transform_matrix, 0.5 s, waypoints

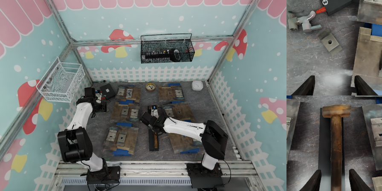R 287 -21 103, 57 -2 -82, -2 -100 1, 45. L 386 351 140, 41 0 -91, 1 -100 1, 66. Camera -94 45 906, 61 0 -80, -3 -100 -2
right matrix: 0.822 -0.015 0.569 0.287 -0.004 -1.000 -0.021 -0.021 0.570 0.015 -0.822 0.103; gripper: 0.045
left matrix: 0.913 0.007 0.408 0.386 0.009 -1.000 -0.002 0.351 0.408 0.005 -0.913 0.140; gripper: 0.066

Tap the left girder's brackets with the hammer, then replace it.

right matrix: 0.824 -0.022 0.566 0.290 -0.008 -1.000 -0.027 -0.023 0.567 0.017 -0.824 0.072
left gripper: 0.067
